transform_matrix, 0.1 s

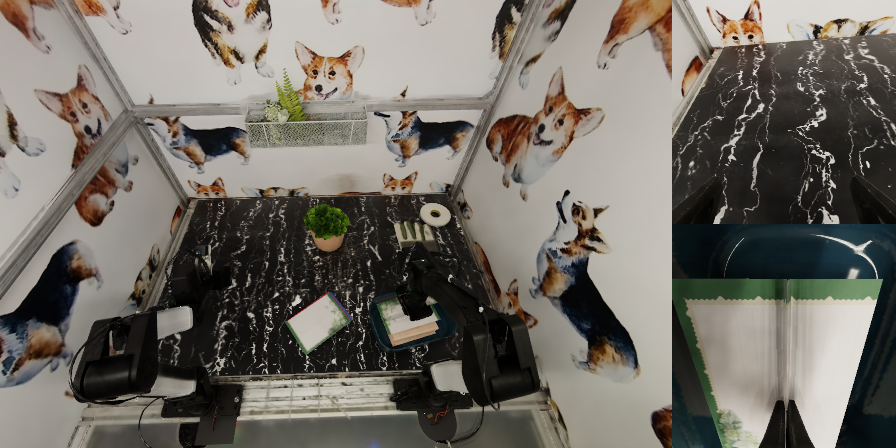R 203 -273 62, 0 -3 -100, -97 -25 1, 2. L 371 344 85, 89 5 -45, 2 -100 -8, 93. Camera -128 -49 884, 64 -1 -77, -3 -100 -1
right matrix: 0.246 -0.969 0.001 0.203 -0.969 -0.246 -0.033 -0.273 0.032 0.007 -0.999 0.062; gripper: 0.002
left matrix: 0.452 0.016 0.892 0.371 -0.063 -0.997 0.049 0.344 0.890 -0.078 -0.449 0.085; gripper: 0.093

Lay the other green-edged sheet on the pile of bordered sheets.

right matrix: 0.275 -0.961 -0.003 0.201 -0.961 -0.275 -0.031 -0.231 0.029 0.011 -1.000 0.119; gripper: 0.000
left matrix: 0.452 0.015 0.892 0.371 -0.063 -0.997 0.048 0.344 0.890 -0.078 -0.450 0.085
